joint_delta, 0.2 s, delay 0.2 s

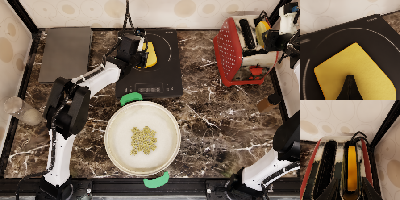R joints -20 106 93 -24 -18 -14, 519 -445 237, 82 2 -57, 4 -100 2, 41. L joints -29 133 98 -4 -3 -4, 559 31 73, 70 -31 -64, -38 -92 3, 0. Camera -6 -8 847, 40 0 -92, 0 -100 -1

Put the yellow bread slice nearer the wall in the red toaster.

R483391414488461437501 L459496498496498499500
